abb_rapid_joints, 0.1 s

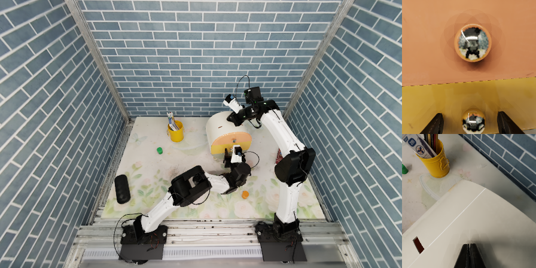R joints 16 118 125 -59 -23 -26, 488 -103 265, 44 53 -73, 76 -65 -1, 0. L joints -64 137 85 47 -68 -4, 376 -122 135, 100 6 -3, 6 -100 -2, 55. Camera -128 59 881, 64 -2 -77, -1 -100 1
T_ROB_R: MoveAbsJ [16.0,118.3,125.5,-58.7,-22.6,-26.1], vmax, fine, tool0;
T_ROB_R: g_MoveTo 0.0;
T_ROB_L: MoveAbsJ [-63.5,136.9,84.7,46.9,-67.9,-3.6], vmax, fine, tool0;
T_ROB_L: g_MoveTo 54.6;

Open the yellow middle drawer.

T_ROB_R: MoveAbsJ [16.1,119.8,125.1,-59.8,-21.3,-25.7], vmax, fine, tool0;
T_ROB_L: MoveAbsJ [-63.5,137.1,84.3,47.2,-67.7,-3.7], vmax, fine, tool0;
T_ROB_L: g_MoveTo 55.8;
